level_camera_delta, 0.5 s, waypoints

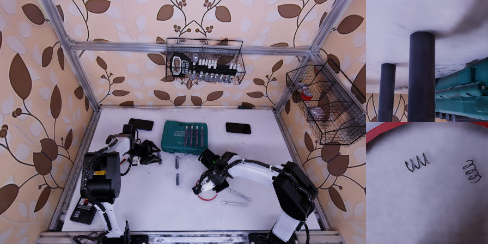R 167 886 341, -2 100 3, -47 -3 88, 19. L -97 834 467, 74 65 14, -19 0 98, 47. Camera 909, 2 77 63, 100 -3 0

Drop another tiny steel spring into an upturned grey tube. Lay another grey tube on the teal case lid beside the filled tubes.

R502507499499500499499 L500501499499501500496
